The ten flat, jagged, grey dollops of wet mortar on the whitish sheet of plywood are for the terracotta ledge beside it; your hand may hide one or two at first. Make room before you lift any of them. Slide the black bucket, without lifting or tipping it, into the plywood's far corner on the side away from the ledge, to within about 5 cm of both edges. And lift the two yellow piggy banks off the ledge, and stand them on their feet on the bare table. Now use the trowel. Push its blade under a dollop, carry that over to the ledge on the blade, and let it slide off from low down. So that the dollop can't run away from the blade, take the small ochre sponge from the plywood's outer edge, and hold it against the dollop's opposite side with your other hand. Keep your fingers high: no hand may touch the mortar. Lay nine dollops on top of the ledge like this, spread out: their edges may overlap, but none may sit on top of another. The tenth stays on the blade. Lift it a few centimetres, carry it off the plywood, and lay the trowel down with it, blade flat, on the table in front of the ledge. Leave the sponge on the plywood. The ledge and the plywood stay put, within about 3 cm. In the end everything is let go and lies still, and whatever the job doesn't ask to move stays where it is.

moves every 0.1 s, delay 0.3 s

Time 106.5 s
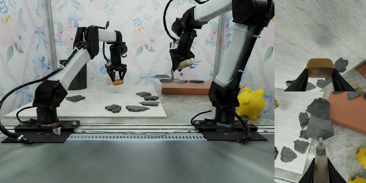C513 R555525477489589545598502520027 L473547517504600508579492560051

R542504530499513506490
R542503532499514507490
R543504533499515507490
R543507530496516508490
R542510526494517509490
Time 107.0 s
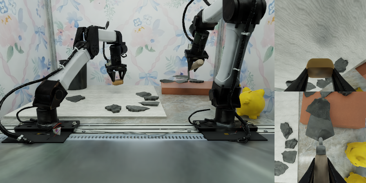C513 R575526487497589545600506496027 L473547517504600508579492560051

R540510525493516511490
R537511523491515513490
R527507518489512518490
R517504512488509524490
R508503505489505521490
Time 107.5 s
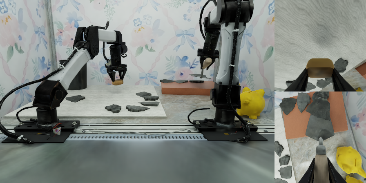C513 R596526501502590543596511473027 L473547517504600508579492560051

R502505499491502516490
R494509493492500512490
R489513490492499510490
R489514490493499509490
R490514492494499508490
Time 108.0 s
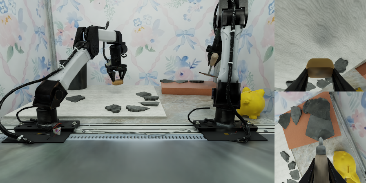C513 R606522508495592540590522463027 L473547517504600508579492560051

R489508491490501516490
R488503489486502523490
R493497495486504525490
R498493498488504524490
R488495493492502518490
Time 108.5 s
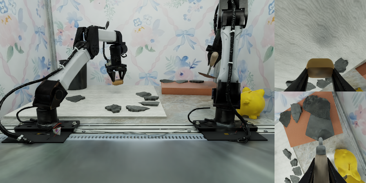C513 R605521508486593535587528460027 L473547517504600508579492560051

R475498488494500513490
R464503480494499509490
R460501476494499506490
R458495477496499504490
R461491480499500503490
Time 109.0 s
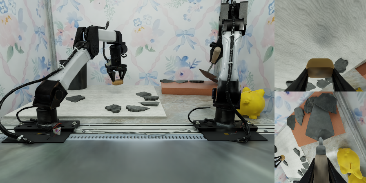C513 R606520510477592532582536455027 L473547517504600508579492560051

R462492479499500501490
R462496476498500499490
R466500477496500500490
R472501480496500501490
R484504485495501502490
